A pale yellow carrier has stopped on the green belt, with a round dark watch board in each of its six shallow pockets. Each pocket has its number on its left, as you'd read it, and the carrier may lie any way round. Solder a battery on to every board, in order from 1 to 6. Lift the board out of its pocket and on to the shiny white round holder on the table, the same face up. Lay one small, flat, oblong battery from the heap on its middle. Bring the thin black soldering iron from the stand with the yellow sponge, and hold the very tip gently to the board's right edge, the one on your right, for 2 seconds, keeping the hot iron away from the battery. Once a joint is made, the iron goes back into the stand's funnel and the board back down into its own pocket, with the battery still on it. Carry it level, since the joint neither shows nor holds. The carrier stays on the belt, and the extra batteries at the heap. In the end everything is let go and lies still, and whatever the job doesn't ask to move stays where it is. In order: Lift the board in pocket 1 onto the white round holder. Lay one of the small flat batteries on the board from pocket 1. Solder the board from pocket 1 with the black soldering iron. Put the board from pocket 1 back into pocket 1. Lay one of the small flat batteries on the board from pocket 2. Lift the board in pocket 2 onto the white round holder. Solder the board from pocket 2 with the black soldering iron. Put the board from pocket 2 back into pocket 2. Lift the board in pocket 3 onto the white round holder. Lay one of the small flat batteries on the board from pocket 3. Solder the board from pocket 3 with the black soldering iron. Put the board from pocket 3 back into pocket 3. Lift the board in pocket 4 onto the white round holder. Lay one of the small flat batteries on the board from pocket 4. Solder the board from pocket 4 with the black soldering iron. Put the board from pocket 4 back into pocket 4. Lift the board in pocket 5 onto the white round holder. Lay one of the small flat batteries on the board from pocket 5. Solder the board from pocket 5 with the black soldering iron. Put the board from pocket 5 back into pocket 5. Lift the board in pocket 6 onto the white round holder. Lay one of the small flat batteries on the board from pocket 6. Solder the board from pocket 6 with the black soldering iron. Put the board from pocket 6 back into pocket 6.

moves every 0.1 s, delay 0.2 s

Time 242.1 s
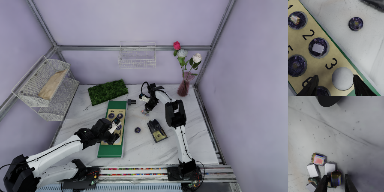C551 R508723398467594501553518583027 L455702337535584542576501435057

hold
hold
R500501499499501500483
R500501499499501500483
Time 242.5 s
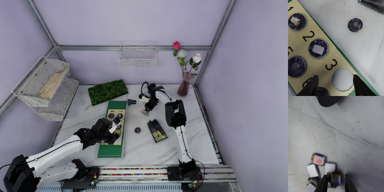C551 R508723398467594501553518583027 L455702337535583542576501435057

R500500498499501500490
R500500499499500500494
R500500499499500500494
R500500498499500500495
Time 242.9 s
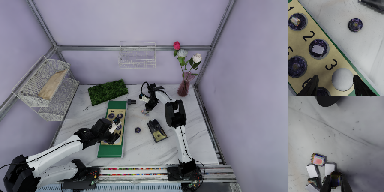C551 R508724398467594501554518583016 L455702337535583542576501435057

R500496499500500500505
R500493500
R500483501501500500500
R499474501502500500500
R499467502503500501500
R498461505505500501500
R497461507506499502500
R497461509507499502500
R497466508507499502500
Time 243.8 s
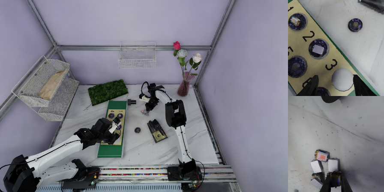C551 R509722396468595498554520582016 L455702337535583542576501435057

R497471507507499502500
R497474507507499502500
R497476507506499502500
R497477507506499502500
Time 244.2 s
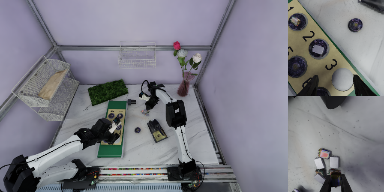C551 R508718396468595499554519582016 L455702337535583542576501435057

R497477507506499502500
R497478508506500502500
R497482507505500502500
R498491504503500501500
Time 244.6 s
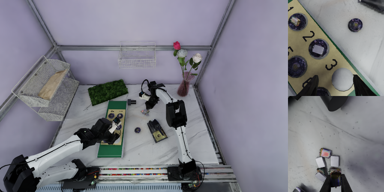C551 R508716397467594500554518582016 L455702337535583542576501435057

hold
R500506499
R500506499
R500506499
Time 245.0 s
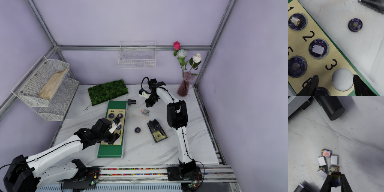C551 R508711398466594504554516583015 L455702337535583542576501435057

R500506499
R500506499
R500505499
R500506499
R500505499
R500505499
R500505499
R500504499
R500504499
R500502500
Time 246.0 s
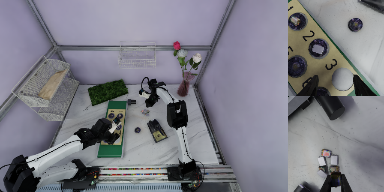C551 R508711398466594504554516583015 L455702337535584542576501435057

R500502500
R500502500
R500502500
R500502500
R500502500
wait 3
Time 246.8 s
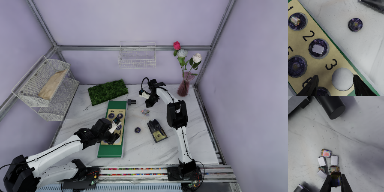C551 R508712398466594504554516583016 L455702337535584542576501435057

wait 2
R498494497501501500500
R496489493503503500500
R492483482504509499500
R488473474506514499500
R483463471509519500500
